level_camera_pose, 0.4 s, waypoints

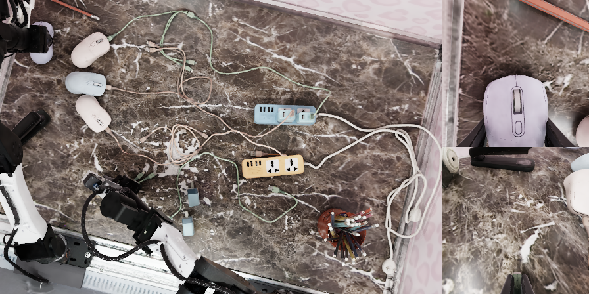R -289 1149 -39, -62 63 47, 61 0 80, 10. L -467 1143 329, 12 97 22, 99 -11 -6, 58. Camera 1169, 1 100 4, 100 -1 0
R428787240438563547561500580010 L383786332512597522599489494058

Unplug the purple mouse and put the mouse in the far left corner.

R428787240438563547561500580000 L383786333512597523599489494018
